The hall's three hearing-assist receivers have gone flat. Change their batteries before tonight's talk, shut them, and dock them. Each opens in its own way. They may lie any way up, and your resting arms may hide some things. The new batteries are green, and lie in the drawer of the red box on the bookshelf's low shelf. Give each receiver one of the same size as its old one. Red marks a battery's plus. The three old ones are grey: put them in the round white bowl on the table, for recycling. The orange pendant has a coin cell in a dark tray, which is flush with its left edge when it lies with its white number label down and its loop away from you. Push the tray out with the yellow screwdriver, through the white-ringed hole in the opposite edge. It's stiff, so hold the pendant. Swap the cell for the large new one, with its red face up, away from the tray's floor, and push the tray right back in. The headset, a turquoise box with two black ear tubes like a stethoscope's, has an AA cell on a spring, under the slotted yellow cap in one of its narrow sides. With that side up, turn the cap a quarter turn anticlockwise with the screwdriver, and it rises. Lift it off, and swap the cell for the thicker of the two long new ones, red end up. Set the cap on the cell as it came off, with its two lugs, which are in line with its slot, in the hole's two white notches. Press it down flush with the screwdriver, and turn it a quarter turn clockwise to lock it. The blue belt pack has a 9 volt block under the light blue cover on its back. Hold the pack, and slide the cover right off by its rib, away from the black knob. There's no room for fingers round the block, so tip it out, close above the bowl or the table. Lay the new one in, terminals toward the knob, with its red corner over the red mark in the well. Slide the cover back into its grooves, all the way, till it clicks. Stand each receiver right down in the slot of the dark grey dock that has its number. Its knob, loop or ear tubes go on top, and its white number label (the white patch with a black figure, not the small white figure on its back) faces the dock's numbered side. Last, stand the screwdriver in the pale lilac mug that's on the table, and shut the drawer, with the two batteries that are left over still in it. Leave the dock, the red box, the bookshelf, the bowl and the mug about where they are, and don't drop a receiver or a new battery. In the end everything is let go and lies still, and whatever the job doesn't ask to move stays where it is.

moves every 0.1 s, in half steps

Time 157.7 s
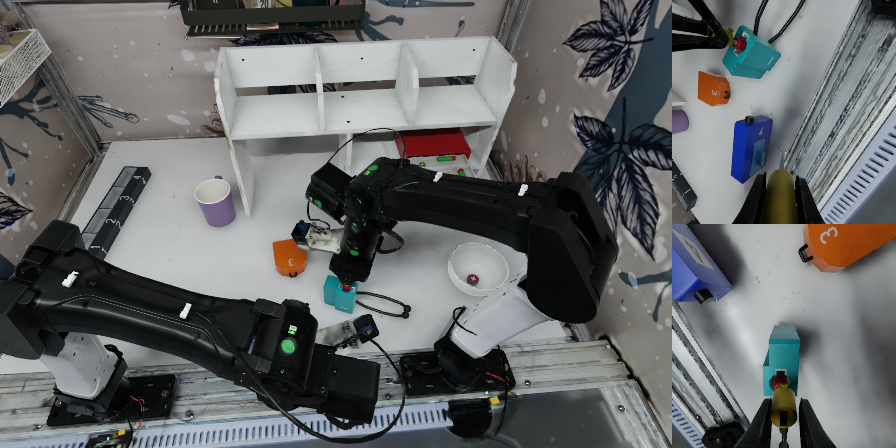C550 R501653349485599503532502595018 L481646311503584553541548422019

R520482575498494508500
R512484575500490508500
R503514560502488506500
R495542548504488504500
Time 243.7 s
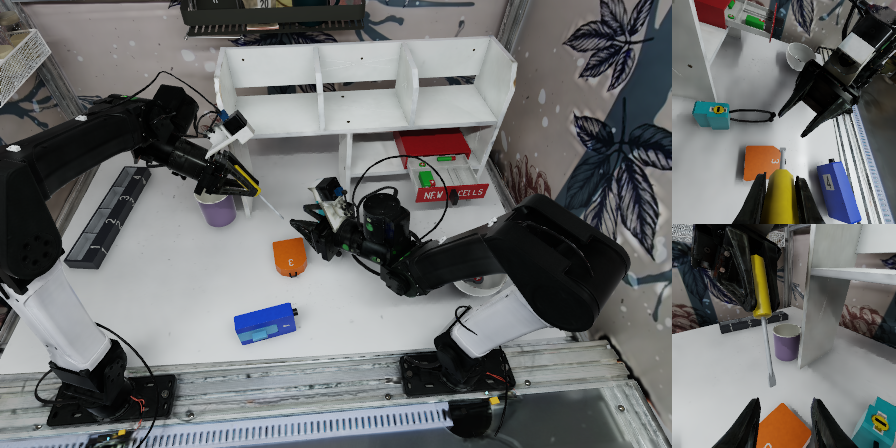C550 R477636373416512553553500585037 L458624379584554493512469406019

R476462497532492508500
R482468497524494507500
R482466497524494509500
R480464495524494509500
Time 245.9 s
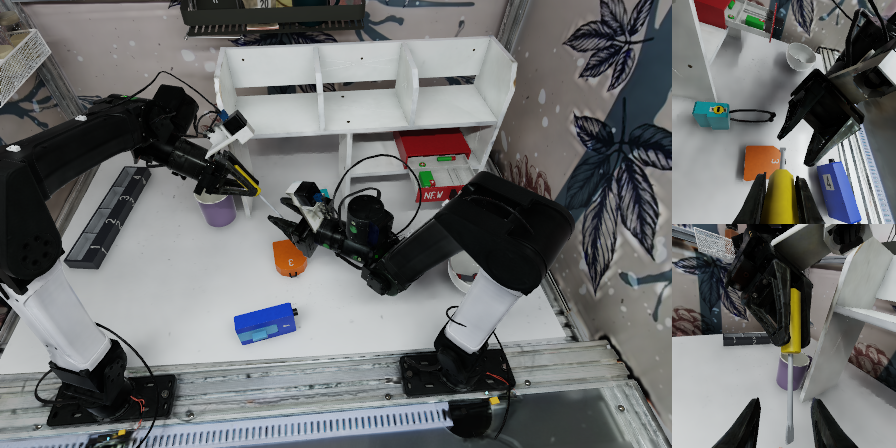C550 R467632373412498547547482587037 L458624378584554493512469406019

R483496525498508504500
R479496523498506504500
R479504521496504502500
R483504515
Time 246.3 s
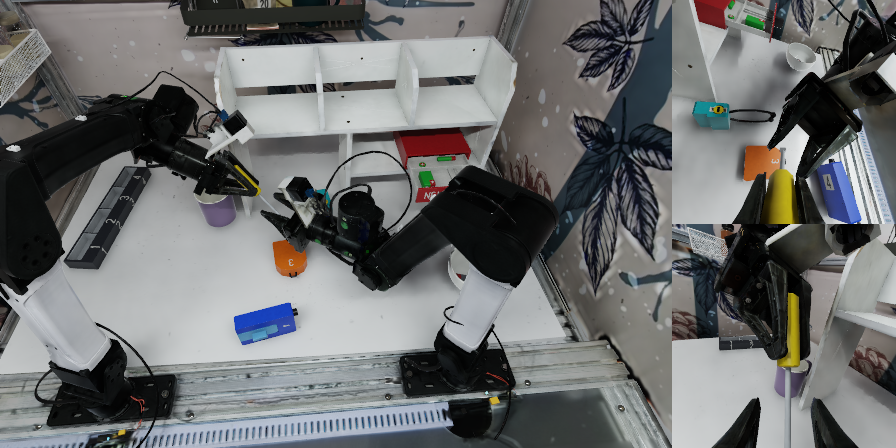C550 R463631376412497548548482586037 L458624378584554493512469406019

R485500513
R485502513
R485508513496502500500
R489510513
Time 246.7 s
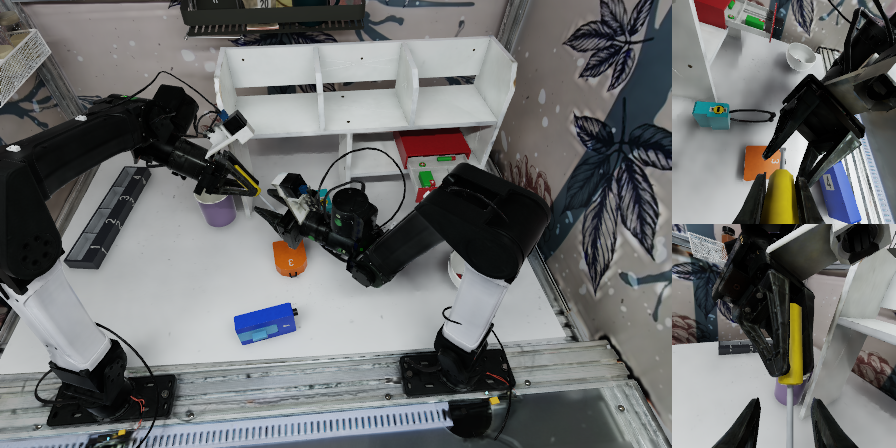C550 R460629377412495547548482586037 L458624378584554493512469406019

R493512510494502498500
R498508508
R500510506494502500463
R500512506494502498463
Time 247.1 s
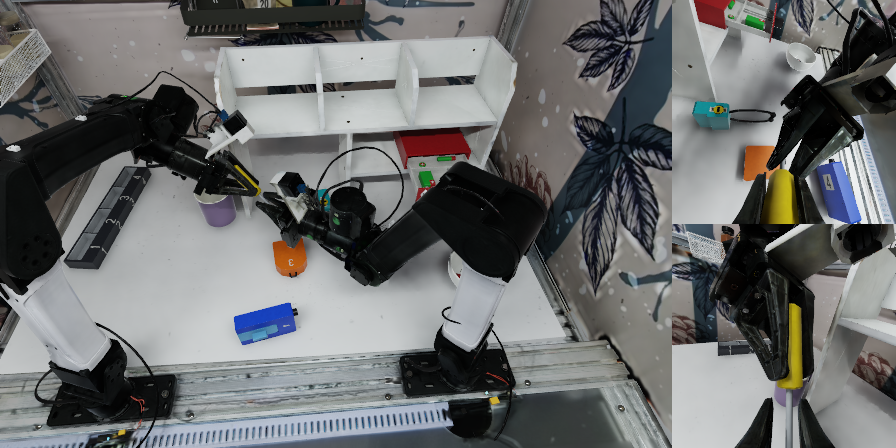C550 R460629378413495548548482586011 L458624378584554493512469406019

R500512506494502498484
R498512502
R498512502
R498512502
R498512502
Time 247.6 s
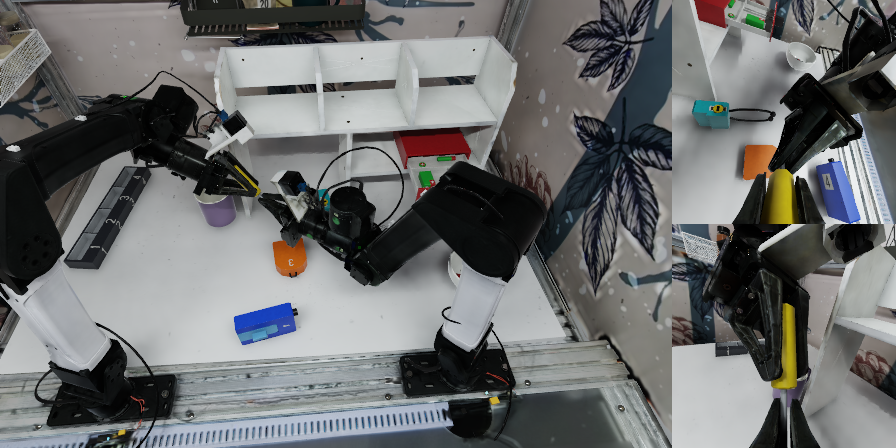C550 R460629378413495549549483586004 L458624378584554493512469406019

R500512502
R500512500
R500512500
R500512500
R500510500
R500512500
R500510500
R502510500
R500510500
R500510500
R502510500
R502510500
R500510500
R500510500
R502510500
R502510500
R500508500
R500508500
R502506500
R502506500
R500506500
R502506500
R500506500
R500506500
R502506500 L502498502500500500527
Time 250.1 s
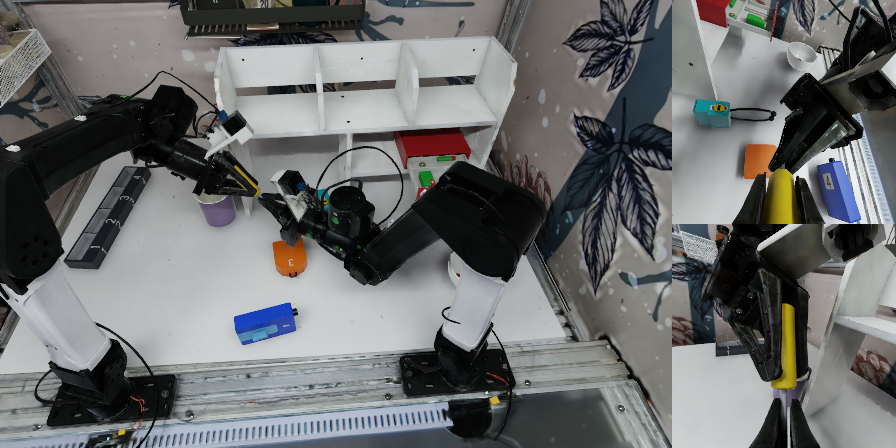C550 R460630378413496549549484586004 L457624379584554493513469406021

R502506500 L502498502500500500527
L502498500500500500522
R502458500511502513497
R500436502517502519497
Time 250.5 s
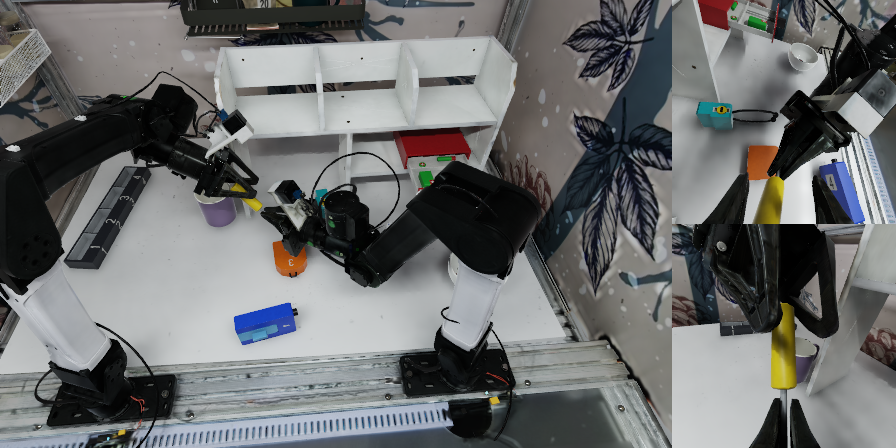C550 R460639377412508548547486587004 L458624379584554494512470405044

R502436504517502519497 L500500496
R502436502517502519497 L500500496
R502440502515502519497
R500446502513502517497 L488492497
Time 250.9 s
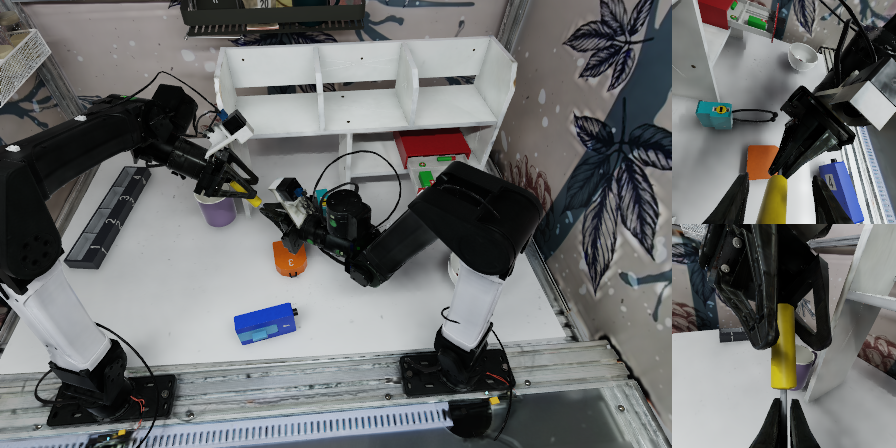C550 R460635378412502548547485587004 L457624379584554494513470406044

R500460502511502513497 L476486499
R500476502506500506497 L466480502
R498488502 L458482502
R498496502 L456484502
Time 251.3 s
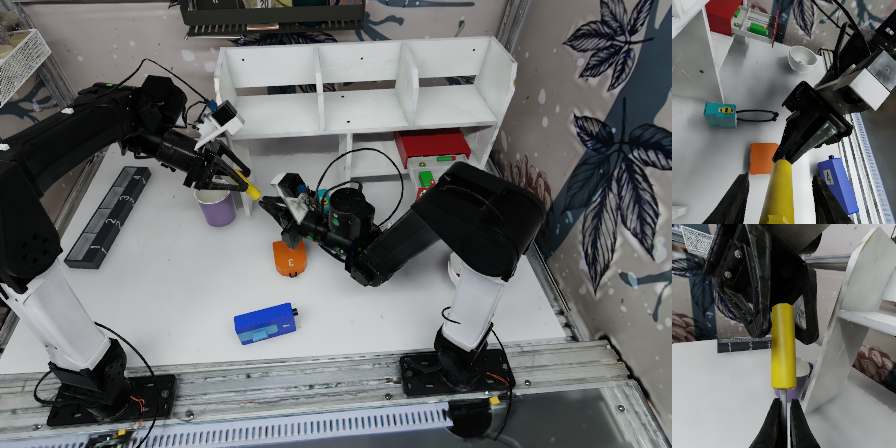C550 R460631378413497548548484586004 L454620380584554495512472405044

L458490500
L463504488494502504512
L467518478494502506512
L464532464493500512506
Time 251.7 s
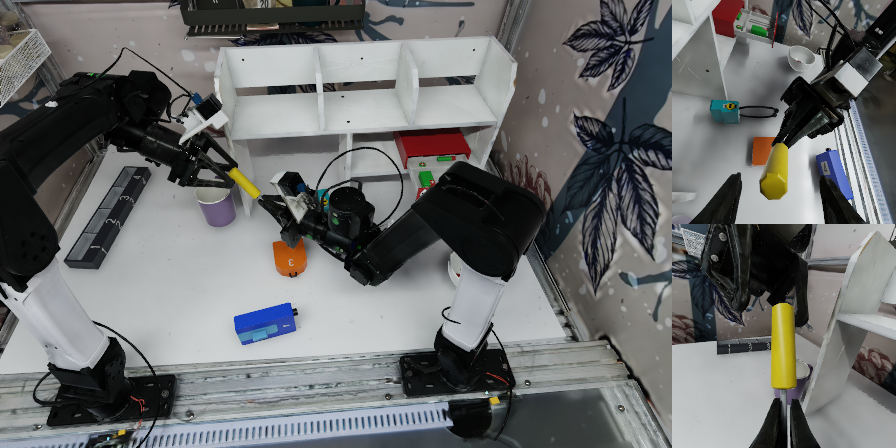C550 R460630378413496548548484586004 L449617378584554495512473405055

R500506500 L457536452495500516500
R500506500 L449534443497498522500
R500506500 L445532443501498524500
R500506500 L445544437500498530500
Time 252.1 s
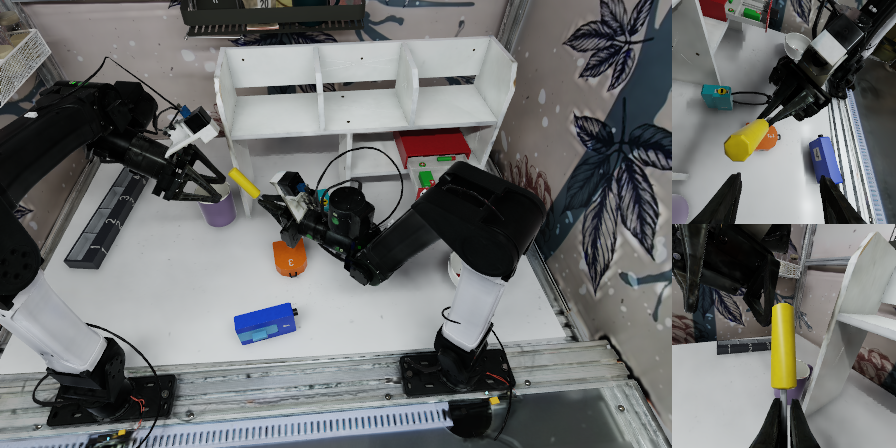C550 R460630378413496548548484586004 L444618371581559496514475404055

R500506500 L446558427500498534500
R500506498 L450560433498498534500
R498504498 L464566434500498538500
L475572437502498540500
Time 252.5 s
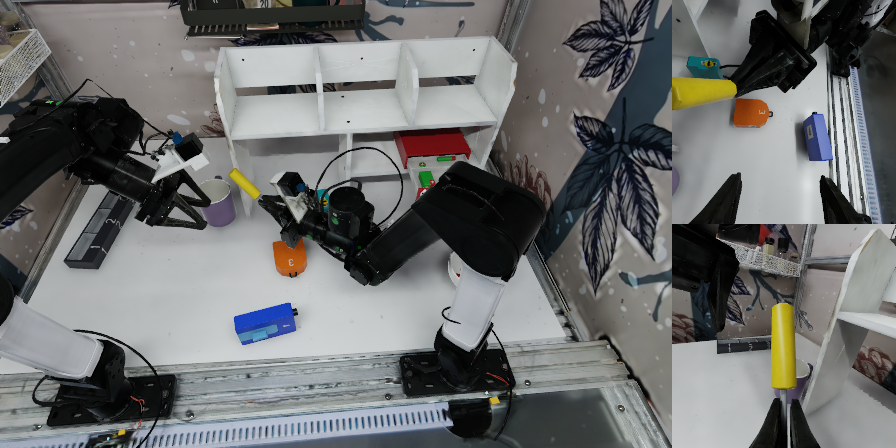C550 R460631378413497548548484586004 L439623359572569498518479404055

L485576441500498538500
R488518499494500492497 L497578448502496538500
R476532499489498481497 L502582458504492538500
R466544496485496475497 L506584460504490540500
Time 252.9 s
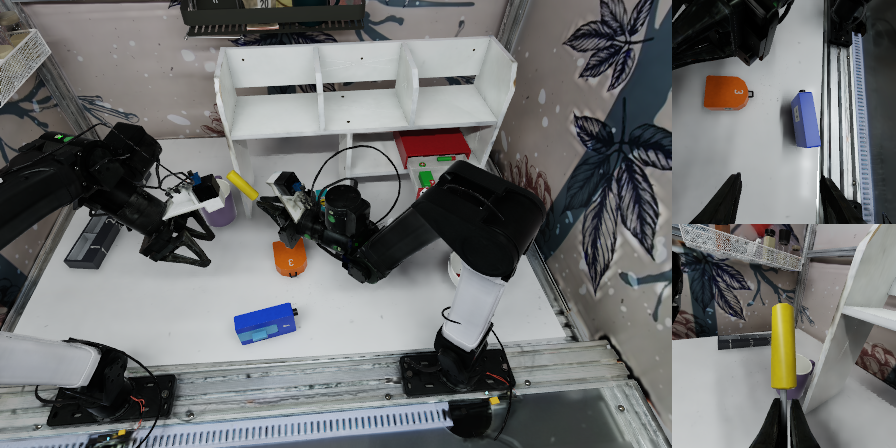C550 R458632378412502548547485587004 L441632346561579496516482403055

R462556492482494469497 L506584464506488540500
R462568490478496467497 L508582470508484540500
R464574492478496465497 L508582472510482541500
R462582492476496463497 L507582474510482541500
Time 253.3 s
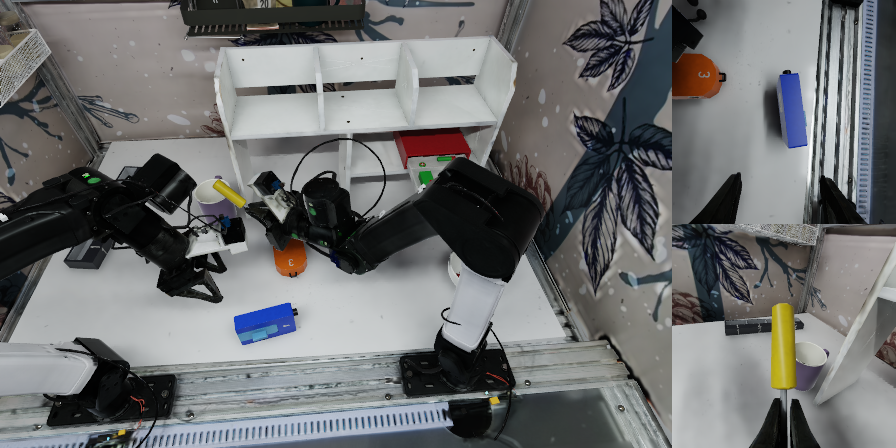C550 R452637378412516544542486590004 L445642336547588496516487402055

R462592492474496459497 L507580476512480541500
R466592490476496459497 L505574482514478537500
R465598486472494454497 L505570484514478533500
R461604486471494450497 L505568488516478531500
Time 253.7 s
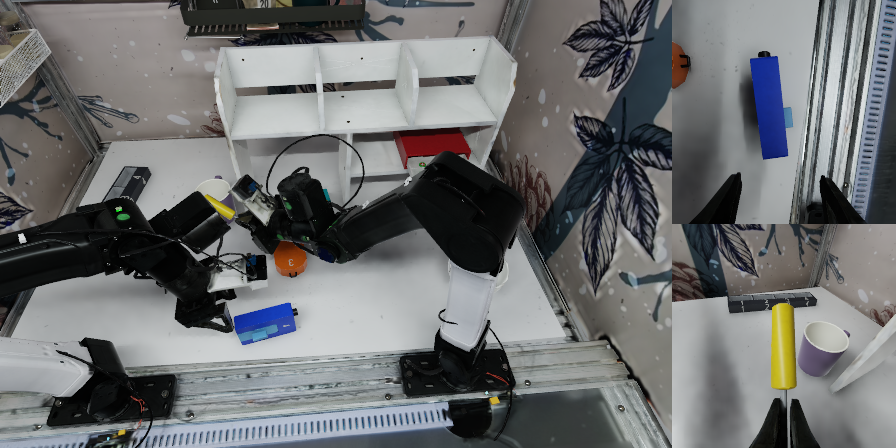C550 R445645378415535539538490592004 L449651328533594499518493402055

R455612486469492448497 L500552502513480525500
R457620482467492444497 L493538516511482519500
R463624478465492442497 L486524527509482513500
R469618474467492444497 L487522523510488509500
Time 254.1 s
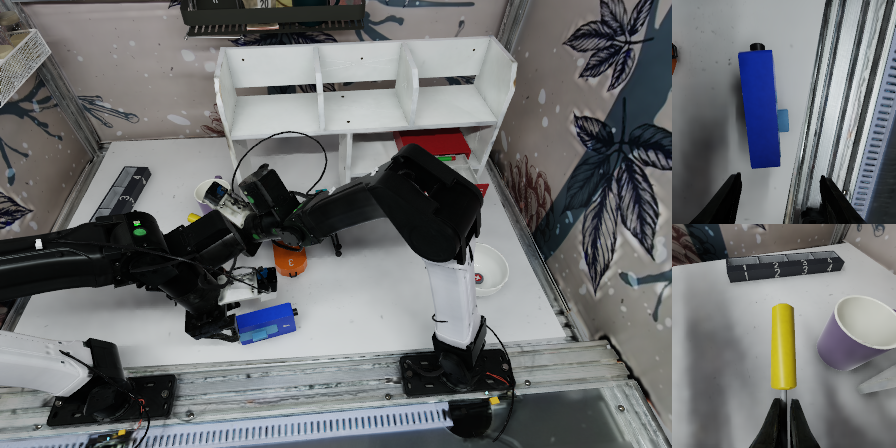C550 R435656378424557530533495594004 L450654326527596503522496403055

R485598475472494454497 L487522519508490508500
R495592474476494461497 L487522517508492508500
R499584476480494465497 L487518513506494508500
R495576478484496471497 L491512510504496506500
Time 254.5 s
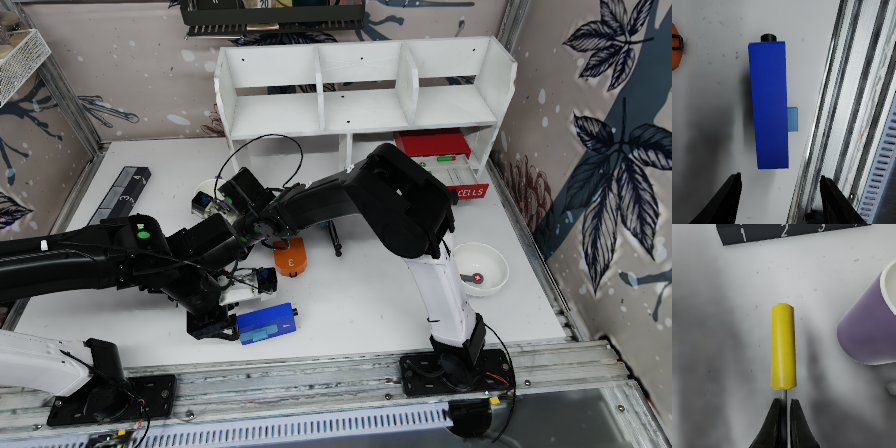C550 R432665377433571523531499595004 L449656328524597506525500403055

R499570478487496477497 L496506508
R505564478491496483497 L498502504
R507558484493498488497
R503546486494498492497
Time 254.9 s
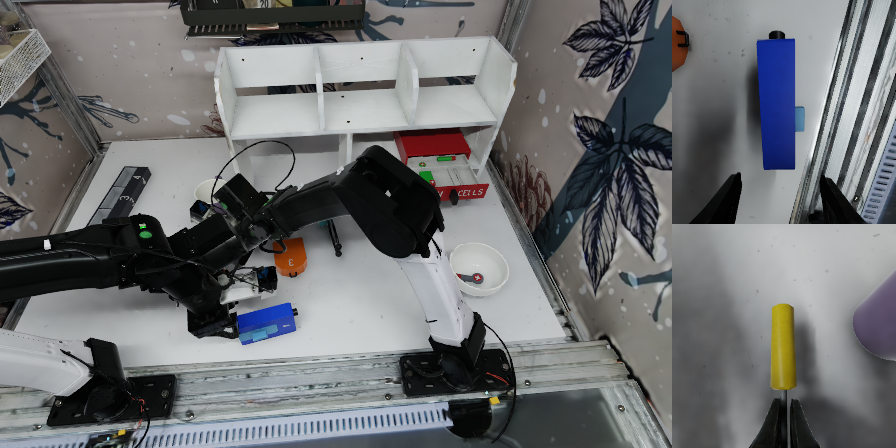C550 R432670376437575520530500595004 L448657329523597507526501404055

R503544488496498492497
R501546488496498494497
R501550488496498494497
R501550488498498494497
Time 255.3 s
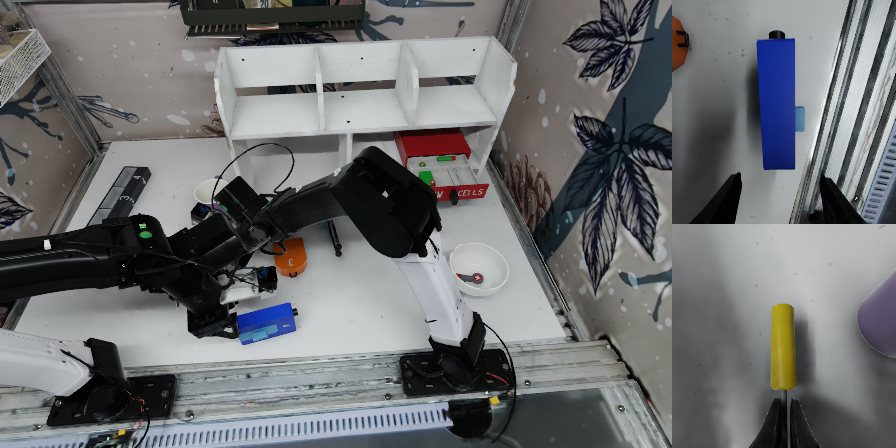C550 R432672376438576519530501595004 L448657329523597507526501404055

R501544488
R503538488
R503536486
R505538486496498494497
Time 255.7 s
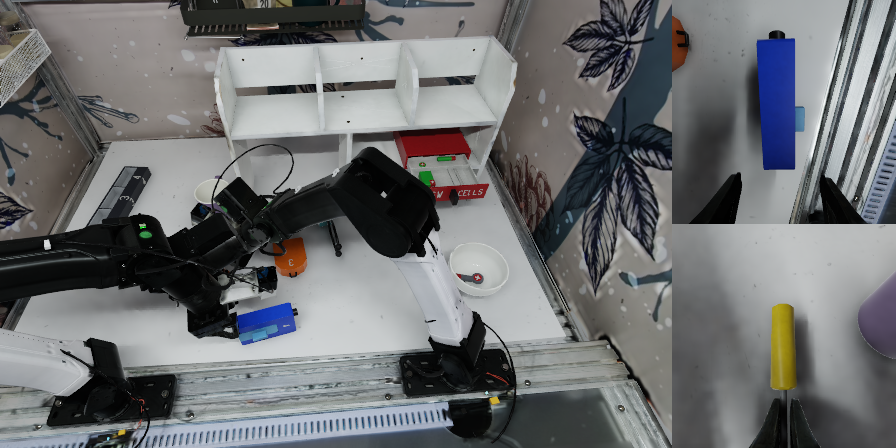C550 R432672376438576520530500595004 L448657329523597507527501404055

R505538486496498494497
R505540484496498494497
R505536486496498494497
R505526488
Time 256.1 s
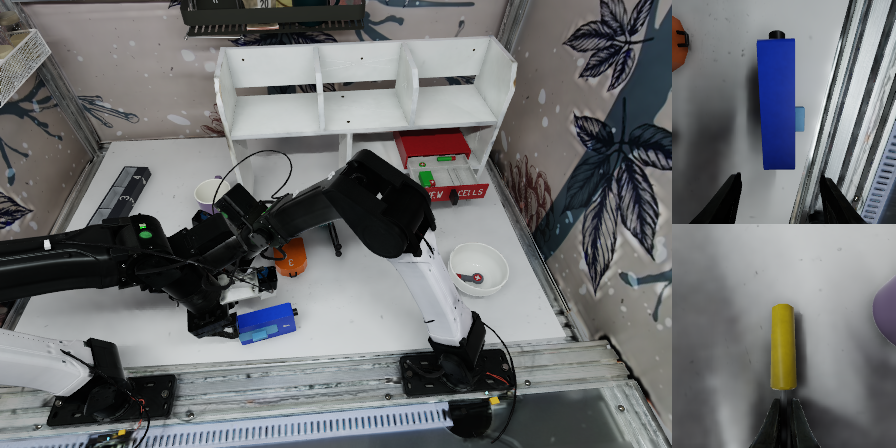C550 R432676375439577518530501595004 L448657329523597507527501404055

R502510496
R502504498
R502504498
R502504498
R502504498
R502504498
R502504498
R504504498
R502504498
R504504498
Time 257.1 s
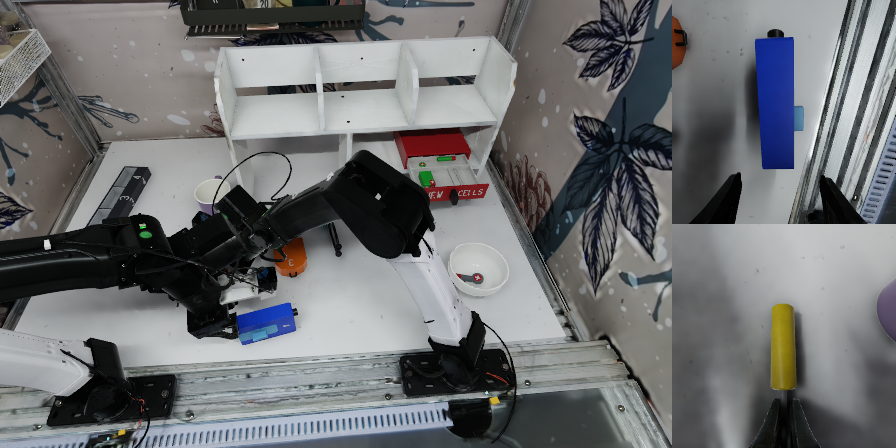C550 R432677375439577518529501596004 L448657329523597507526501404055

R504502498
R502502498
R504504498
R504502498
R504502498
R502502498
R502502498
R502502498500500500527 L510514507
R502502498500500500527 L519528513500498498500
R502502498500500500519 L523538513
R502502498 L525538511502500494500
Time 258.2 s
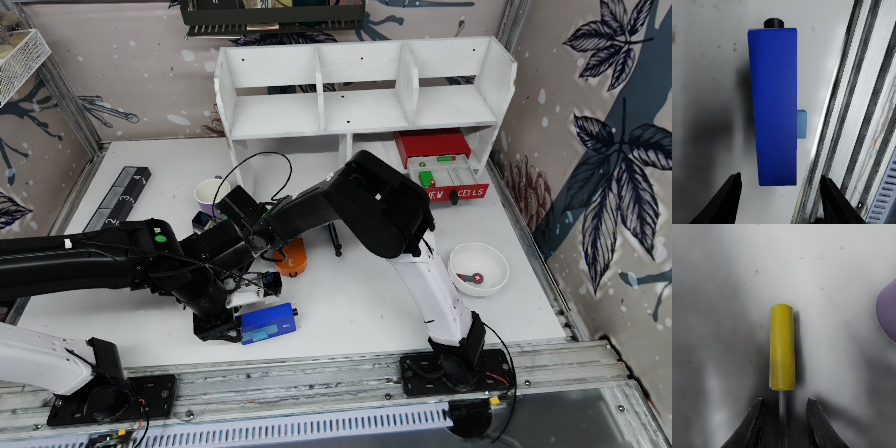C550 R432677375439577519530500596029 L449661329521598505526500404055

R502502498 L527532512502500492500
R502502498 L527530512505500490500
R502474498 L523518511504500492500
R502446498 L520506509504500492500
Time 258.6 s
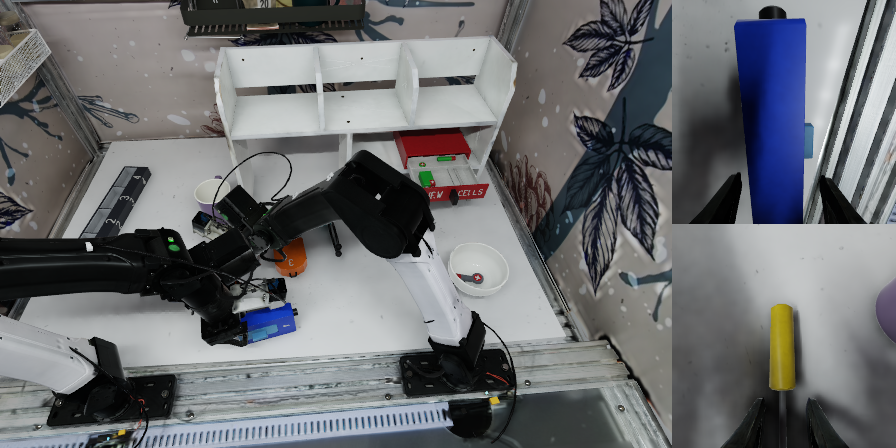C550 R432677375439577519530500596029 L450667330521598505526499404055

R512444501502496500500 L518496509504498492460
R518440509506494504500 L514496507502498494460
R531426518517486519540 L512496505502498494464
R547414523524478529540 L512496503502500494473
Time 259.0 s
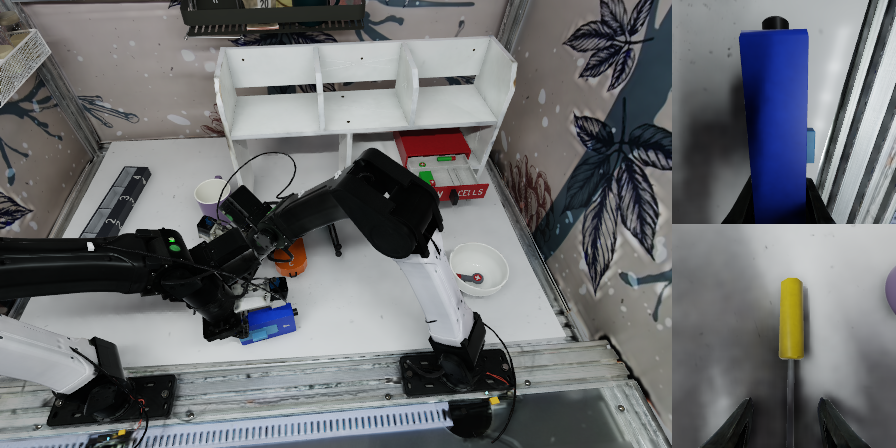C550 R439676372442580515525500597058 L451667330522597506526500404028

R552400531532474540540 L512496503502500494473
R544388538540470546531 L510496505502498496473
R532384532543466550521 L510496505
R529384526545464553506 L508498504
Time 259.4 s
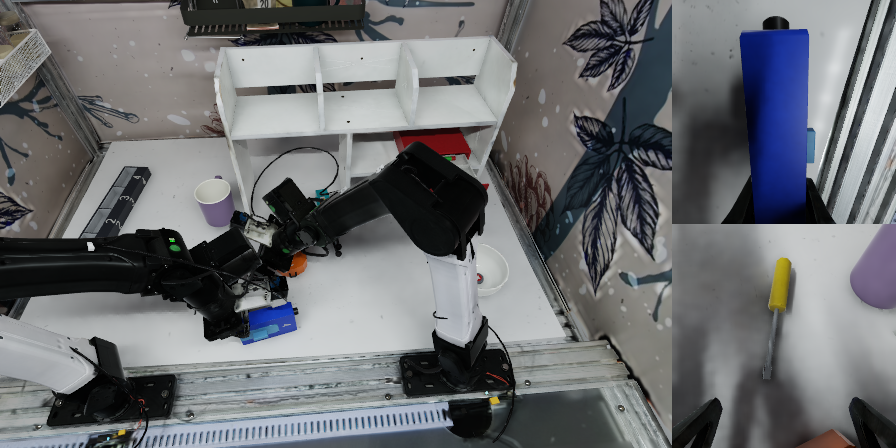C550 R451672373434573515517495598098 L451667330523597506527500404028

R529386518547462553500 L508496504
R531388512549462551500 L506498502
R530390506551462551500
R530390500553464549500
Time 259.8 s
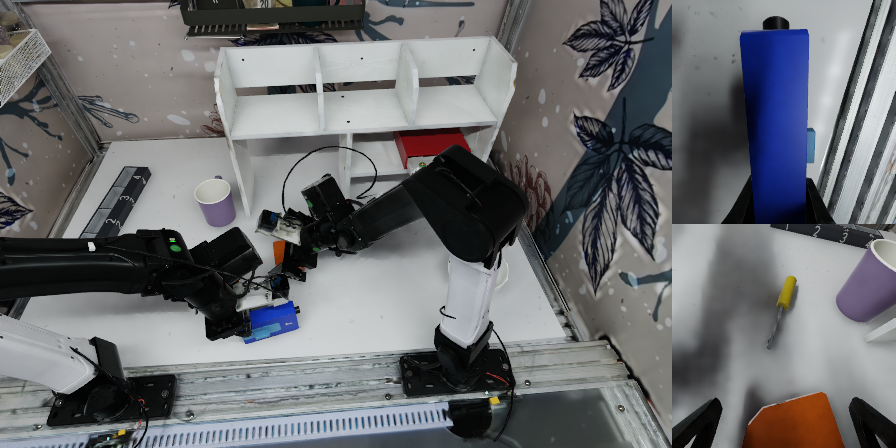C550 R462665372420558513503481598098 L452667331524597507528500404028

R528396494556464547500
R529400488558466547500
R525404483560468545500
R523408477562470543500
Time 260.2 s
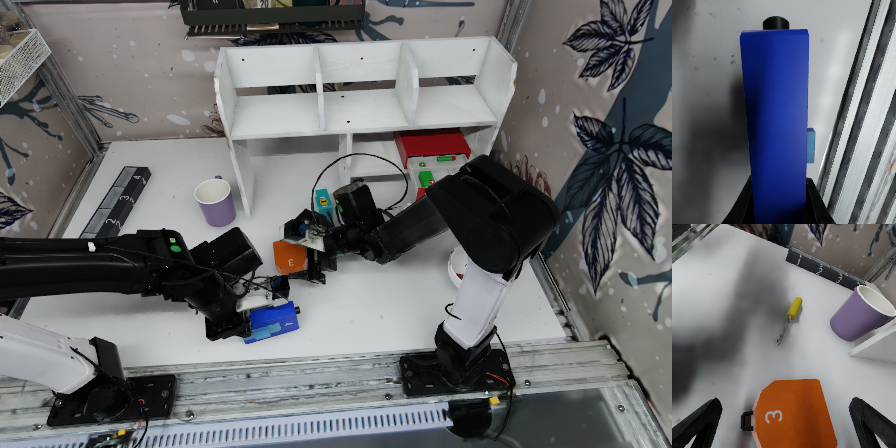C550 R469661369412546511495467594098 L452667331524597507527500404028

R509414488550478535500
R507416490550480535500
R506420492548484533500
R513430489546486531500
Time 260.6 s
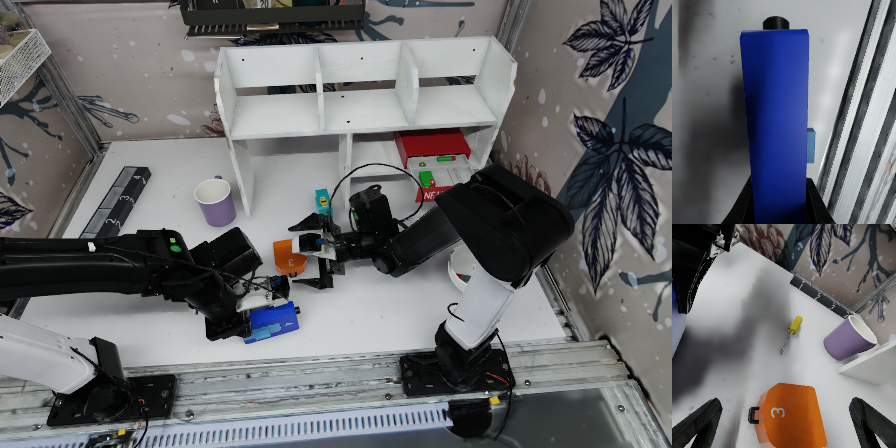C550 R473657364407535509491452587098 L452667331524597507527500404028

R504434496539488526500
R502432500537490524500
R502434502535492524500
R506440498533492522500
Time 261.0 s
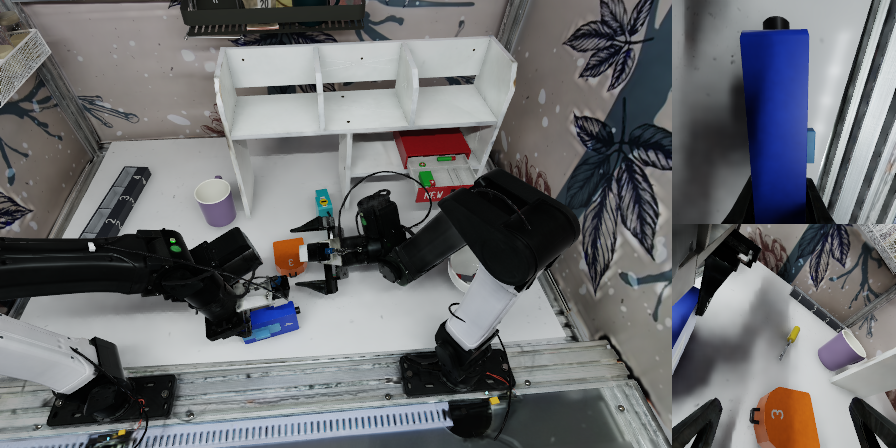C550 R474655361404528508490443581098 L452667331524597507527500404028

R506444498531492522500
R506444498531492520500
R506444498533494520500
R504446502529494520500
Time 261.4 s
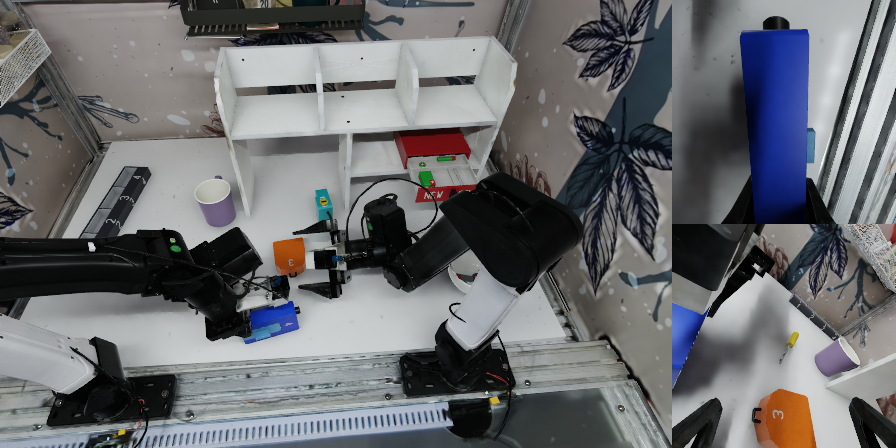C550 R476654359403524507490436577098 L452667331524597507527500404028

R502448506525496517500
R499450512521498515500
R499456512519498513500
R499458512517498513500
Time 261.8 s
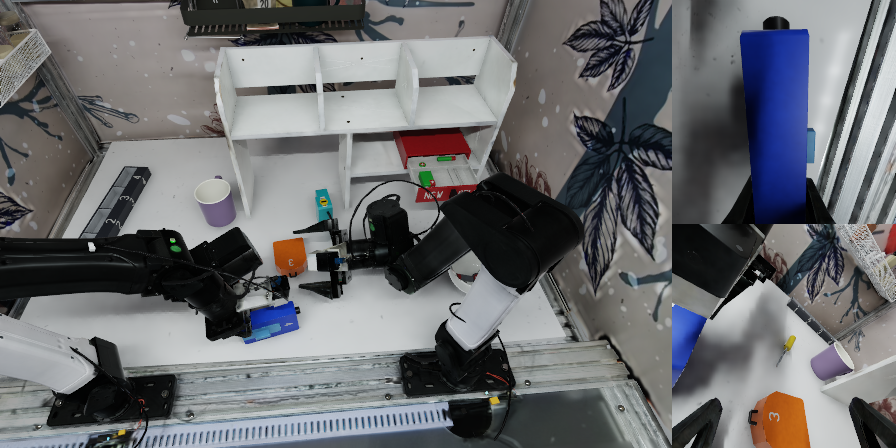C550 R476652358403522507490434574098 L452667331524597507527500404028

R499458510517498513500
R498464508513498511500
R498472506510498507500
R498484506506500504500
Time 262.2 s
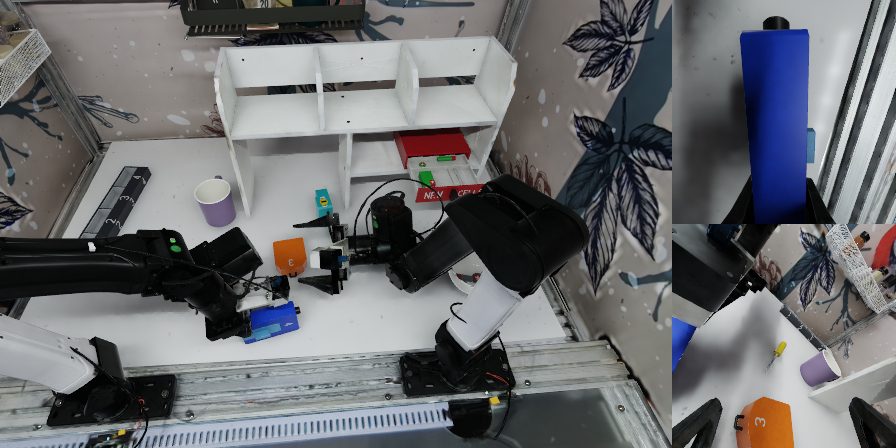C550 R476648359402516507493429570098 L452667331524597507527500404028

R498492506
R498496506
R498500506
R498502504
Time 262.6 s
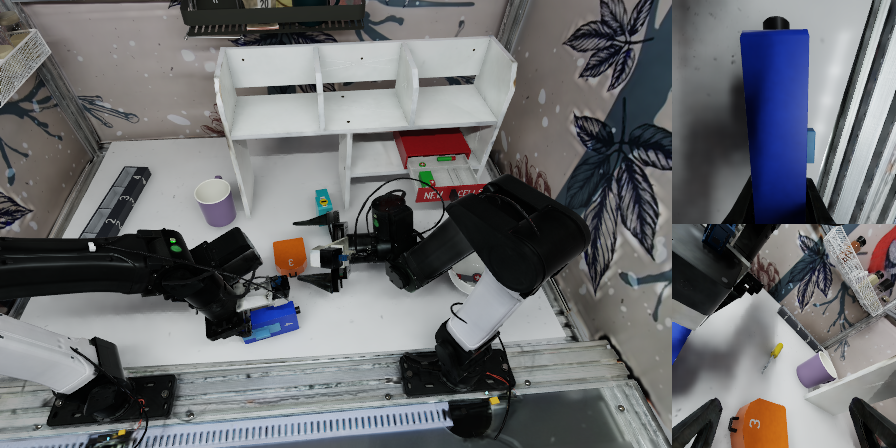C550 R476647359401515507494428569098 L452667331524597507527500404028

R498502502
R500504502
R500506502
R500506502
R500506502
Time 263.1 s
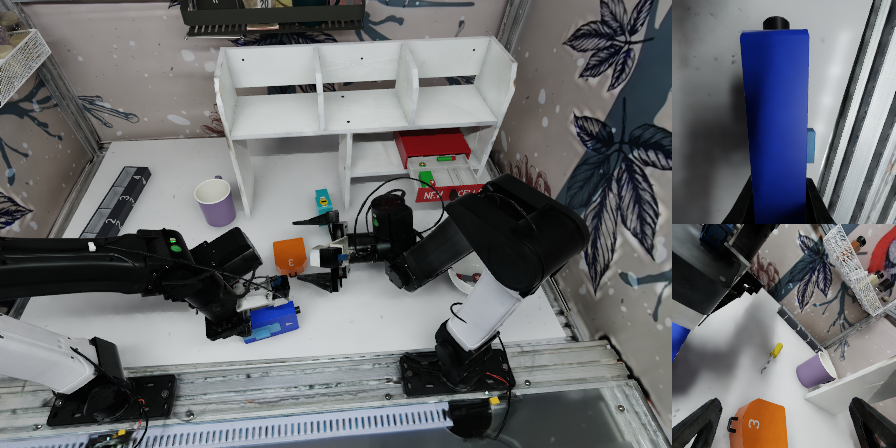C550 R476647360401515507494428569098 L452667331524597507527500404028

hold
hold
hold
L488480499
L478462501498498498490
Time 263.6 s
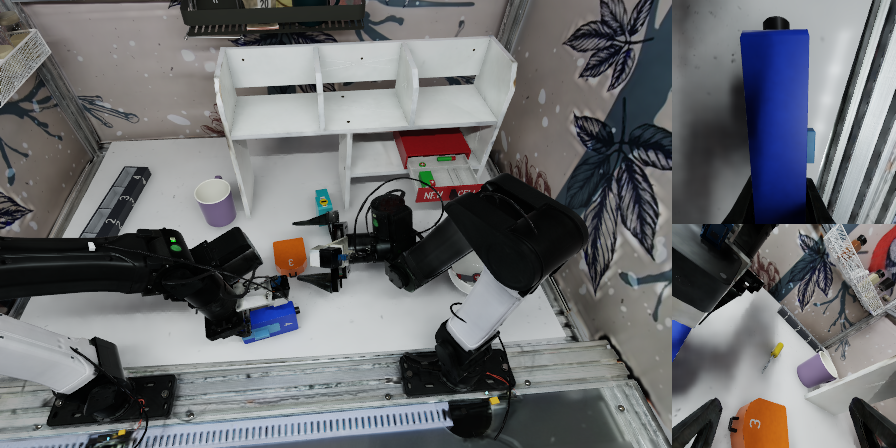C550 R476647360401515507494428569098 L452667331523597507527500404028

L466450504496492496490
L460446508492486494490
R487502485512494501500 L454454505486480491490
R476506471526488501500 L450462499482478493490
